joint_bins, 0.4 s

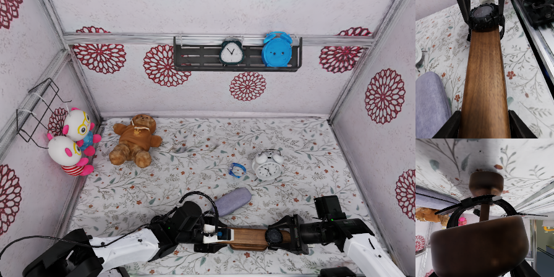R joints 5 52 25 -46 -53 107, 144 -158 103, 12 81 -58, -99 9 -8, 54. L joints -50 76 24 15 25 38, 157 3 78, 13 -82 -56, -95 5 -30, 51. Camera -113 64 882, 64 -2 -76, -1 -100 1

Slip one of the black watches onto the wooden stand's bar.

135 125 124 134 130 132 138 128 128 128 128 128 128 133
